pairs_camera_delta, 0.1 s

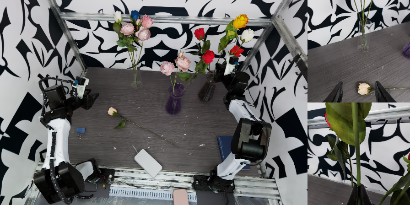R 342 -200 877, -26 -81 53, 96 -18 19, 2. L -302 -47 817, 44 -44 78, 87 41 -26, 46. Camera 928, 1 -54 -84

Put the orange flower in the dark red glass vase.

R: position x=-2 y=+14 z=+21 rotation rx=+0.1 ry=+1.1 rz=-0.7 grip=-2 | L: position x=+0 y=+0 z=+0 grip=+1
